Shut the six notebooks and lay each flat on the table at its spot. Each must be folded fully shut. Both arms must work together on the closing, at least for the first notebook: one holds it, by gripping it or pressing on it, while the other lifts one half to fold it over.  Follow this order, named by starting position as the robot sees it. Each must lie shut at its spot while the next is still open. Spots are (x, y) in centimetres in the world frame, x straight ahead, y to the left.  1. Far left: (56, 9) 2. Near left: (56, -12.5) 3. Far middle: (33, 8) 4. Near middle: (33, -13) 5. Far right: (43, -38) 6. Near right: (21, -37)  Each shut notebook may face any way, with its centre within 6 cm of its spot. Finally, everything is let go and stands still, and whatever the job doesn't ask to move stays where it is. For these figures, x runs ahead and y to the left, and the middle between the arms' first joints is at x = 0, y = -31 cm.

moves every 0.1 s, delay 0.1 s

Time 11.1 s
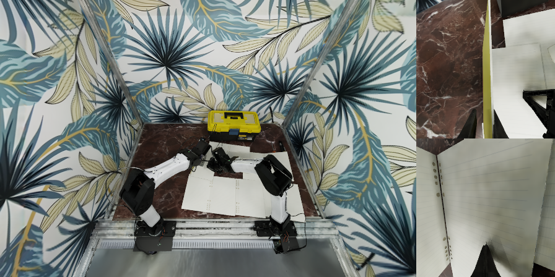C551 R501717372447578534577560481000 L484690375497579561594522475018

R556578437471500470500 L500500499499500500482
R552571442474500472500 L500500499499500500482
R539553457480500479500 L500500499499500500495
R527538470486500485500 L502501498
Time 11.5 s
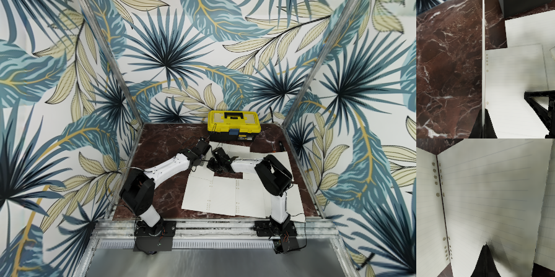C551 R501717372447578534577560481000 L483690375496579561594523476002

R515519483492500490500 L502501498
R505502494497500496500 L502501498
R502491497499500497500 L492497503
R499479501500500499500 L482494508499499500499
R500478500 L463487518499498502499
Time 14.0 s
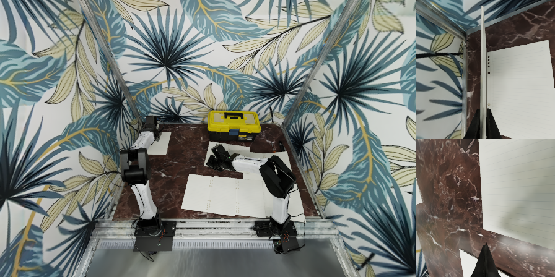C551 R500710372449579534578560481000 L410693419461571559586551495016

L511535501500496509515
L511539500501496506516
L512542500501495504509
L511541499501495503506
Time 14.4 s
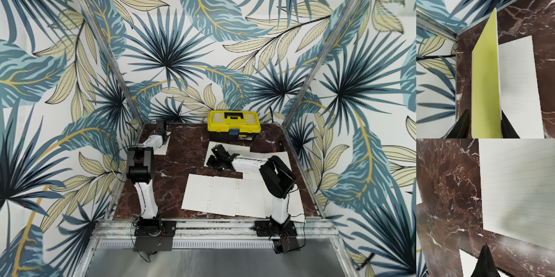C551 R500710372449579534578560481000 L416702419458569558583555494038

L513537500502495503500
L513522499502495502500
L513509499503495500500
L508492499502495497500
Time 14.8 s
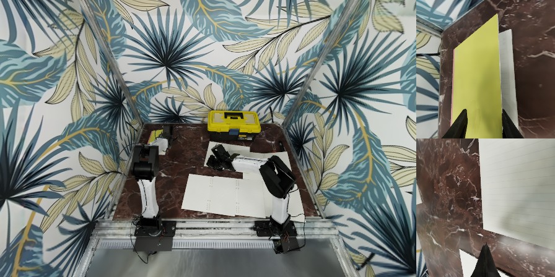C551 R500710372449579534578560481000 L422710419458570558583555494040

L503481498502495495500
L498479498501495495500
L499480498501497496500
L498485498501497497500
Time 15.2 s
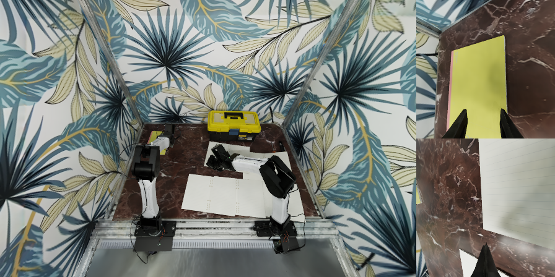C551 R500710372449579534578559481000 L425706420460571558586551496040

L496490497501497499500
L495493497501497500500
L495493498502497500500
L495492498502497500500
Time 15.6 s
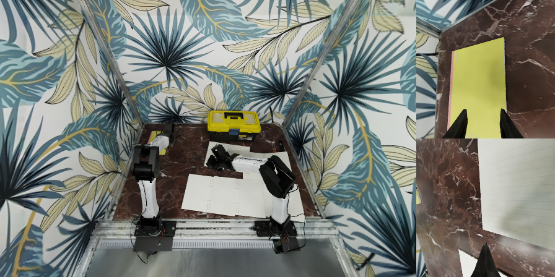C551 R500711372449579534578559480000 L425706420461572557586550495040

L495492499502497500500
L495493499
L496495499
L496497499
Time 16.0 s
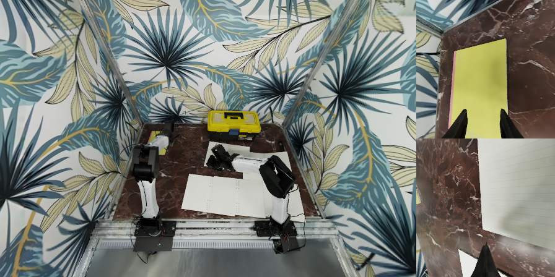C551 R501711372449579534578559480000 L424704419461572558587549498040

L497499499
L498500499
hold
hold
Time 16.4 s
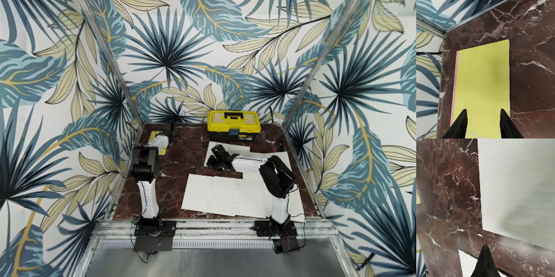C551 R500711372449579534578559480000 L424704419460571558587550499040

hold
hold
hold
R504498495500499499500 L505500493498501499500
R509496491499499498500 L509500487496501497500
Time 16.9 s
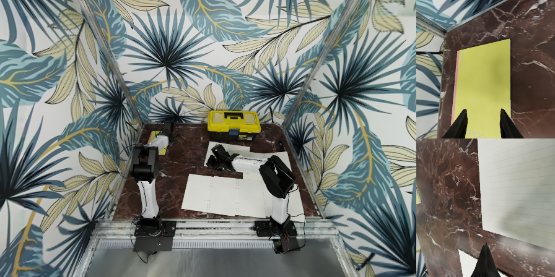C551 R500711372449579534578559480000 L424704419460571557587550499040

R522492476499497495500 L523499467492502494507
R535488461498496492500 L535500450487503490507
R547487448498494489500 L548505434482504486510
R550488444499493488500 L555509426479504484507
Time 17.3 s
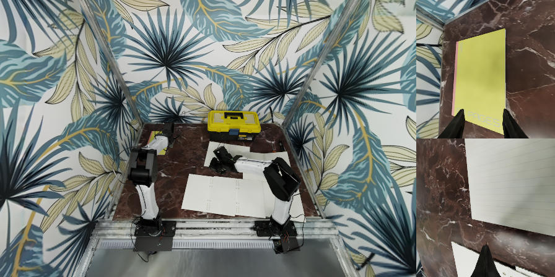C551 R508709363452582531581555480000 L430699408464577553589545495049

R553500441498492487500 L556517420476504483510
R556511439497492485500 L554523415474503482506
R551519445497492486500 L553527413473503482509
R546521452497493487500 L553527413473502482506
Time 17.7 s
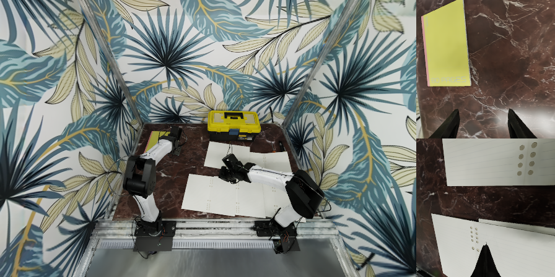C551 R522709346459587527588546485000 L446700386479590539594529484061

R533521466498495490500 L553527414473502483510
R524519476498496492500 L553527414474501483507
R516514485499497494500 L551529415474501483509
R512510490499498496500 L550529415474501483506
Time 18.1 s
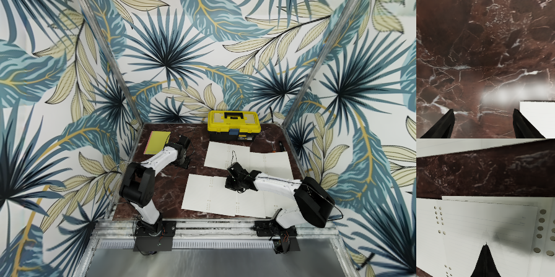C551 R530715338465591523591538486000 L462706363495598520597510476073

R509506492500498497500 L542527428477500486507
R508504493500498497500 L535526439480500488500
R507503494500498498500 L522523459485499492500
R507503494 L514521474490498494500
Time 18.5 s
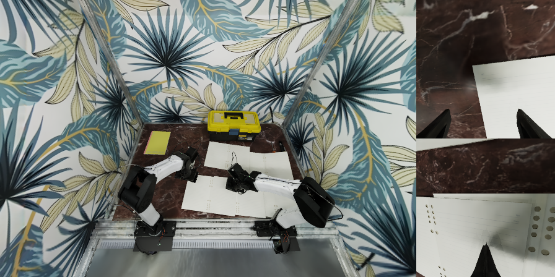C551 R530716338466591523592537487000 L473713345505600502596495474079

R507503494 L508518485493499496500
R507503494 L505518488494500498500
R506502495 L503517488494501499500
R503500498 L501517486493501501500
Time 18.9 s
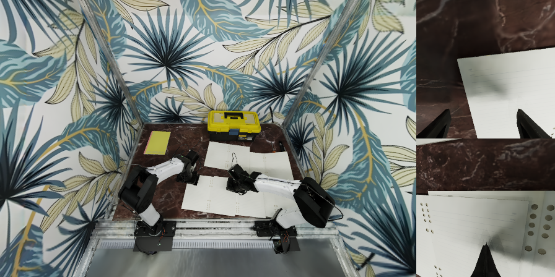C551 R531716336467592522592536488000 L474715344509600503597492476079

R502499499 L500516486493501501500
R502500499 L500515486493501501500
R502500499 L500513486493501501500
L501513487493501501500
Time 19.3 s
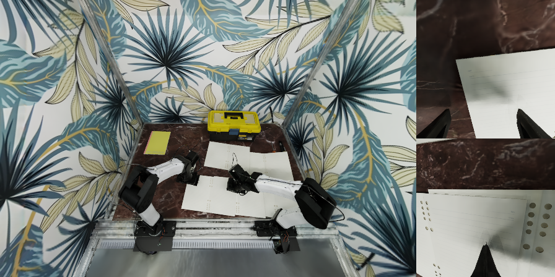C551 R532716336467592522593536489000 L474716344509600502597492476079

L501512487493502501500
L501512487493502501500
L500510488494501501500
L500506492496501500500
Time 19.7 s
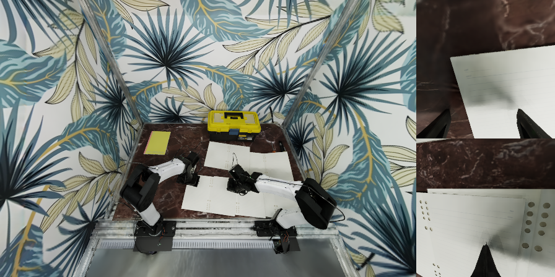C551 R532716336467592522593536488000 L474718342508600499597492476079

L500503495
L500503495
R505506494497500497500 L502502495
R511512488495500495500 L503502495
R521523477490500490500 L507502496498501498500
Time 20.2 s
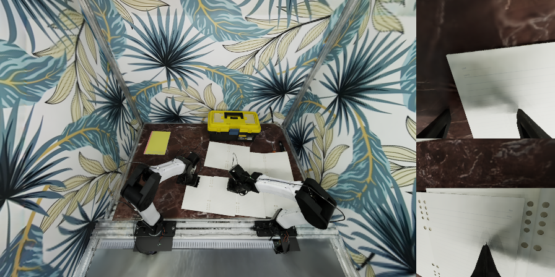C551 R533717335468593521593534488000 L474719342508600499597492476079

R529532468486499486500 L510501496498501497500
R531533466484499485500 L513501497498501496500
R536538461482499482500 L516500498498501495500
R536538461482499483500 L517500499499501495500
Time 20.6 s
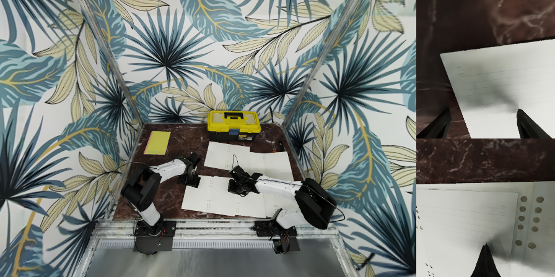C551 R534718334469593520593534488000 L476719341508600498596491475080

R535537461482499483500 L518500501499500494500
R534534463483499484500 L520499502499501493500
R534535463483499483500 L522499504500501492500
R534534463483499483500 L526497506502501489500
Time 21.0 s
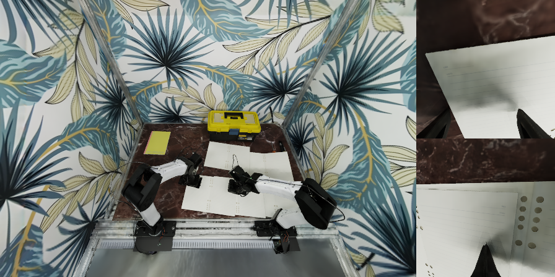C551 R534718334469593520593534488000 L478719341510599497596490475080

R534534463483499484500 L531495508504502486500
R533533464483499484500 L532493508512501483500
R534534463483499484500 L533491507519501480500
R534534463483499484500 L532489506527501477500
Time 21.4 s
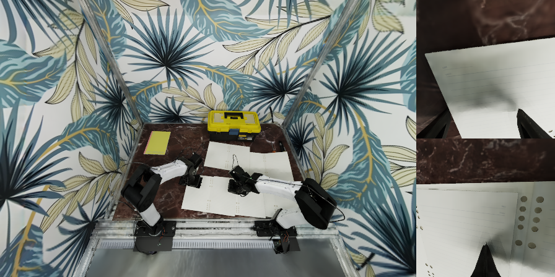C551 R534718334469593520593534488000 L478718341512599505596489475080

R533534463483499484500 L532488506530500476500
R533534463483499484500 L532486506530499475500
R533534463483499484500 L531484506528499475500
R533533464484499484500 L530481507520494472500
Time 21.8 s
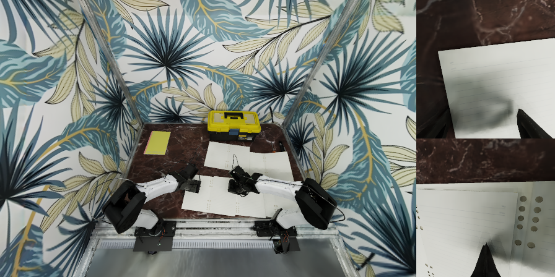C551 R534718334469593520593533488000 L478718340521592531596487474080

R533533464483499484500 L529479507513491469500
R533534464483499484500 L527474506507489470500
R533534464483499484500 L524469504503490472500
R533533463483499484500 L520462502501493477500
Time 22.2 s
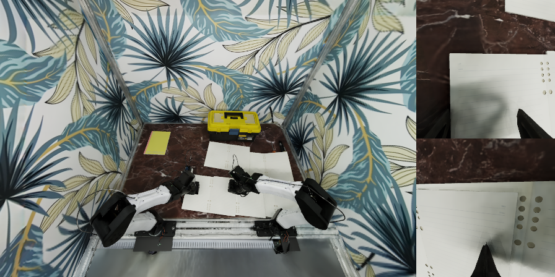C551 R534718334469593520594533488000 L478716341530583547595473485080

R532533464483499484500 L517455501501495482500
R532533464483500484500 L517451500505498484486
R533533463483500484500 L518450499510499485486
R533534463483500484500 L525450499511499484475
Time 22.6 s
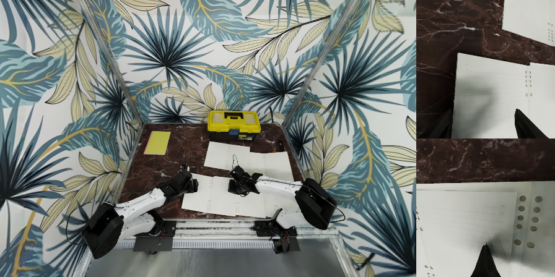C551 R534718334469593520594533488000 L478707340534578553593465492067

R533534463483500484500 L532449500511500483482
R532533464483500484500 L536454503508499488472
R532533464483499484500 L534457508508497493481
R532533464483500484500 L530466509508496501475
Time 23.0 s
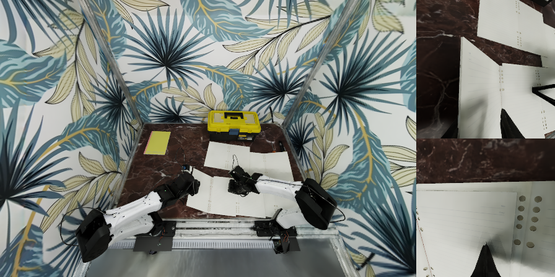C551 R534718334470593520594533488000 L487698337543571555589457486036

R533534463483499484500 L524476509508495508484
R533534463483500484500 L512483509507494507492
R533534463483499484500 L503485511506493504500
R533534463483499484500 L498488511506494500500
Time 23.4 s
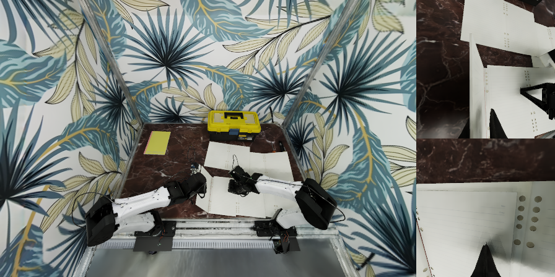C551 R534718334470593520594533488000 L495694337538573557592463485016

R532533464483500484500 L498488510505496499500
R532533464483500484500 L500488509505497499500
R532533464483500484500 L501488508505497498500
R533534463483499484500 L501488507504498498500
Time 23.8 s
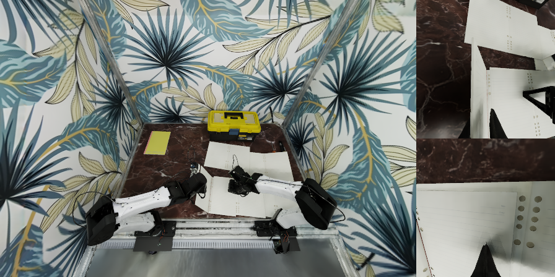C551 R534718334470593520594533488000 L494693338536572559593465487016

R533534463483500484500 L502489506503498498500
R533534463483500484500 L503491504502499498500
R532534464483499484500 L502494502
R532533464483500485500
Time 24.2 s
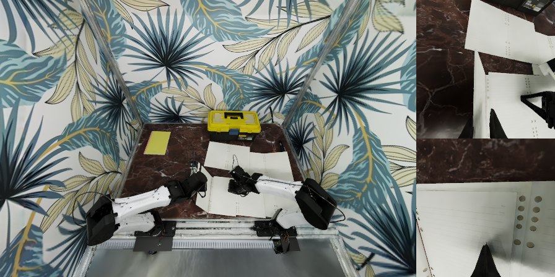C551 R534718334470593520594533488000 L494691339536570562592464487016

R532533464483500484500
R532534463483499484500
R528528469486500487500 L500499500500500499484
R524523473488500489500 L500499500500500499484
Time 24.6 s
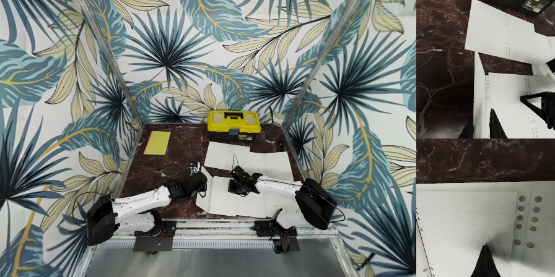C551 R534718334470593520594533488000 L494691339536570562592464487004

R514509484494500495500
R505499494499500499500
R501487498501500501500 L492498501501503501500
R496475504503501503500 L483496502501503501500
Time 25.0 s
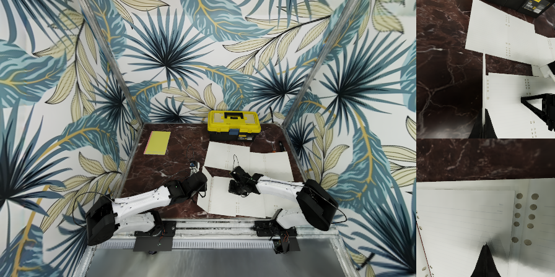C551 R535717333470593519594533488000 L494690339536570562592463487002

R494474506503501503500 L462492505500504503499
R493476506502500503500 L444495507499506506499
R495485504 L433496510498508512499
R497492501 L434498510497511516499
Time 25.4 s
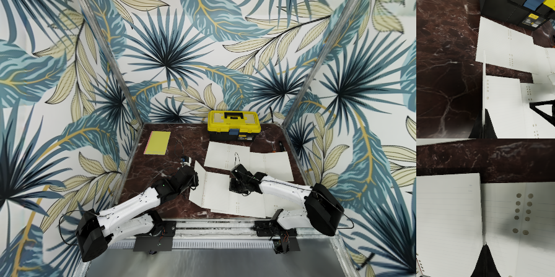C551 R535711334468592522593535489000 L478682346534566567592464489002

R497494502 L442502516496513521499
R495494503 L450499524497514522499
R494493504 L460497537500513523499
R494493504 L465498547501512524499
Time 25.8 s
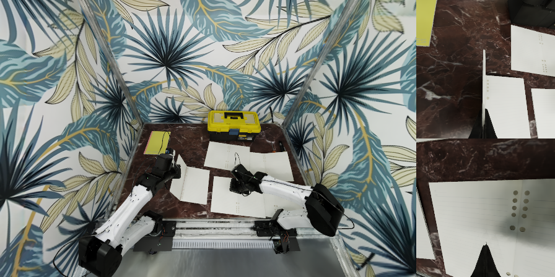C551 R535711333469593521593534488000 L455682356519574565598485489002

R494494504 L473500557502509523499
R496497502 L476498567504505521499
R498499500 L480495575506502517499
L481493579507498514499
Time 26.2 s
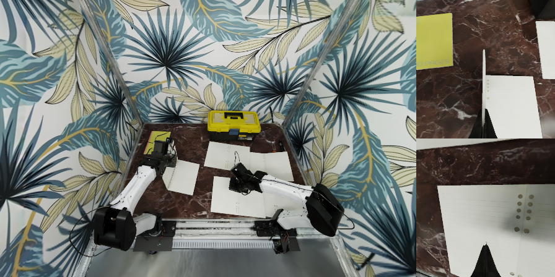C551 R534710335468592522593535489000 L448683371508578562599504483002

L483492581507496510499
L485493581506495506499
L489498580504494503499
L493503578503493502499
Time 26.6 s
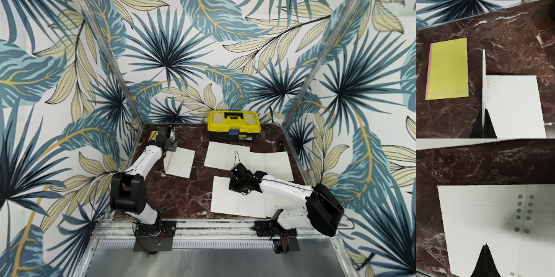C551 R534710335468592522593535489000 L444682400497576565598515488002

L499508571502493501499
L501513564501493500499
L504515554500493499499
L507515548499493499499
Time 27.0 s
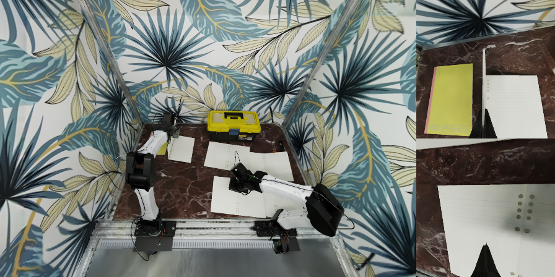C551 R534710334468592522593535489000 L444684423492573567598517493002

L511515539498494503499
L517515532498494506499
L524519518497496513514
L527522508496496518506
